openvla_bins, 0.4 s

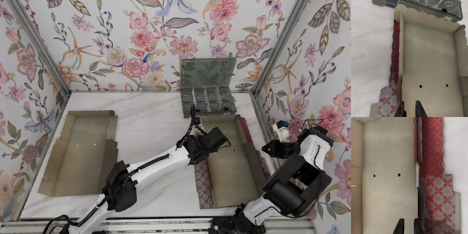R 385 137 854, -40 12 91, 91 20 37, 12. L 125 108 866, 20 -7 98, 94 -28 -21, 13. Camera 900, 2 -61 -79

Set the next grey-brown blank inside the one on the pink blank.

129 127 127 128 128 128 31 128 128 128 128 128 128 34
